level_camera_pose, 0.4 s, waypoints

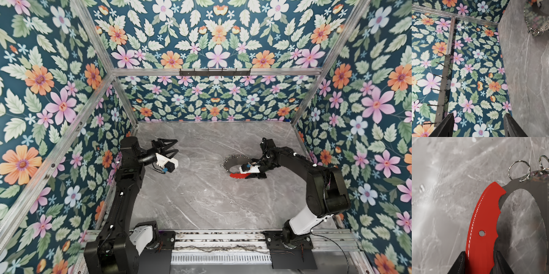R 208 809 403, -62 79 -2, -20 -13 97, 28. L -138 589 429, 80 18 56, -4 97 -25, 51. Camera 894, 0 77 63, 100 1 0
R552702351438579498480487597028 L466647357580518556496597475051

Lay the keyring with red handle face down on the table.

R541711352439579500480485597000 L466647357580518557496597475052
